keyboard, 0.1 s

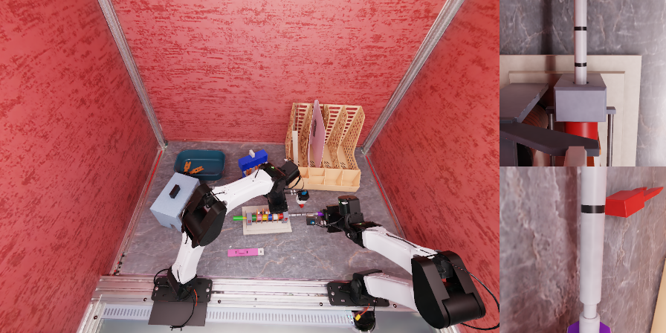R 326 818 416, -20 75 63, -6 -65 76, 18. L 132 758 403, 24 97 3, 7 1 -100, 15. Camera 872, 2 77 63, 100 -2 0

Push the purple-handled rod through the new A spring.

R> a3 r1 x3 L> x15
